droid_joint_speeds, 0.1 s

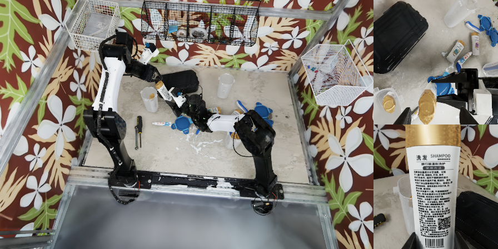R joints 49 119 70 38 -6 -8, 373 156 155, 56 81 -19, 83 -55 11, 38. L joints 1 104 115 -79 37 22, 394 208 286, 31 -60 -74, -55 -75 37, 48. Camera -178 43 944, 47 2 -88, 7 -100 2

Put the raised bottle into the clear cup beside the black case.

[0.00, 0.00, 0.00, 0.03, 0.02, 0.01, 0.64, 0.00, 0.00, 0.00, 0.00, 0.00, 0.00, 0.48]
